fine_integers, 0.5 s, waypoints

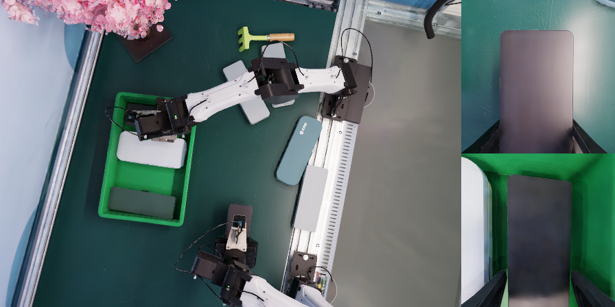R 507 -90 34, 43 -16 -89, 8 -98 21, 75. L 209 204 72, 3 -41 -91, -99 -11 1, 68. Camera 250 88 1191, 3 -10 -99, -98 -22 0
50739,-9043,3438,28804,1783,6342,7502,20923,20369,7162,20947,-18785,4383,6774

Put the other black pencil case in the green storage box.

50308,-8447,8329,29578,1967,6284,7376,28264,17639,9550,24743,-14589,5283,5648
